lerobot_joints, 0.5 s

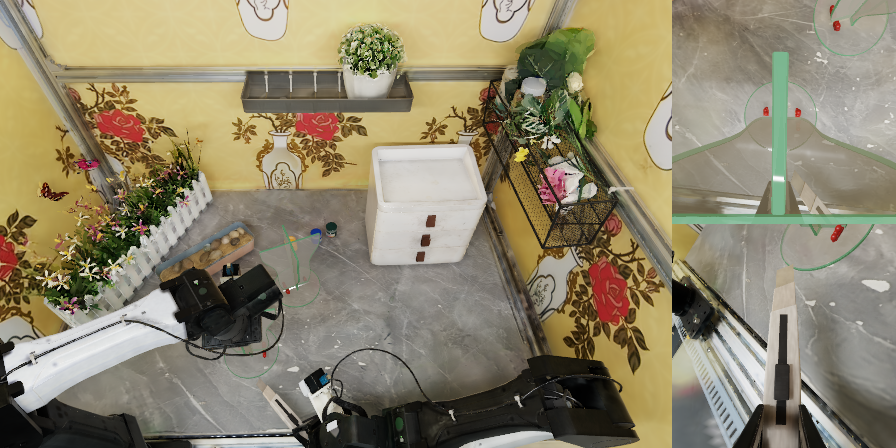R joints 90 62 16 4 15 54, 43 -17 72, 26 72 -64, 59 -65 -48, 25. L joints -56 83 71 -70 -16 -60, 195 105 173, 30 4 -95, 11 -99 -1, 5. Camera -138 -71 894, 64 -2 -76, -2 -100 1
{"right_j1.pos": 90.4, "right_j2.pos": 62.5, "right_j3.pos": 15.9, "right_j4.pos": 4.4, "right_j5.pos": 15.4, "right_j6.pos": 53.7, "right_grip.pos": 27, "left_j1.pos": -55.8, "left_j2.pos": 82.9, "left_j3.pos": 71.4, "left_j4.pos": -70.2, "left_j5.pos": -15.7, "left_j6.pos": -59.7, "left_grip.pos": 5}

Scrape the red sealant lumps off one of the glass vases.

{"right_j1.pos": 89.7, "right_j2.pos": 64.5, "right_j3.pos": 16.9, "right_j4.pos": 4.3, "right_j5.pos": 15.3, "right_j6.pos": 53.7, "right_grip.pos": 0, "left_j1.pos": -56.0, "left_j2.pos": 82.9, "left_j3.pos": 70.7, "left_j4.pos": -69.5, "left_j5.pos": -15.6, "left_j6.pos": -59.8, "left_grip.pos": 0}
